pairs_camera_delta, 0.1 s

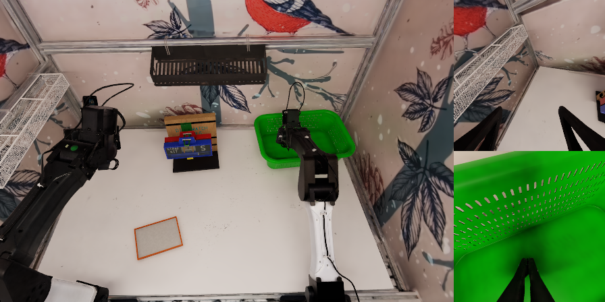R 272 -56 1141, 19 -1 98, 96 21 -19, 3. L -391 -46 743, -58 -25 78, 82 -14 56, 83. Camera 876, -1 -63 -77

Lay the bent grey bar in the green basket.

R: position x=+0 y=+2 z=+2 rotation rx=-0.3 ry=+0.0 rz=+0.0 grip=-3 | L: position x=+0 y=+0 z=+0 rotation rx=-0.1 ry=+0.0 rz=+0.0 grip=+1
